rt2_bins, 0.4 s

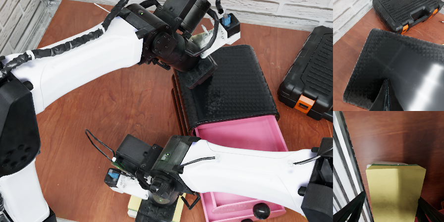R 115 78 40, 0 14 -99, 100 -10 -1, 86. L 368 16 201, 37 -50 -79, -80 -60 0, 0. Camera -101 24 766, 53 9 -84, 18 -98 1

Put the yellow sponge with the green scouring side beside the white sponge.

0 128 128 129 128 128 128 17 128 128 128 128 129 129 255
